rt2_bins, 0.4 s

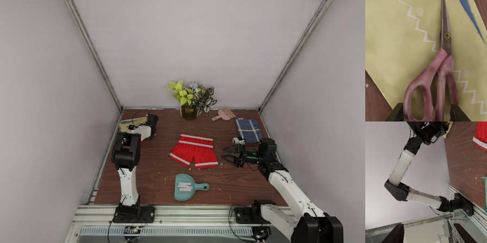R 231 -141 236, 21 97 -13, -19 -9 -98, 50. L 487 343 38, 44 50 -75, 90 -23 37, 46. Camera -98 64 895, 63 0 -78, 0 -100 0

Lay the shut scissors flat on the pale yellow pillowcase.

0 128 128 128 128 128 128 120 112 132 147 128 127 128 109
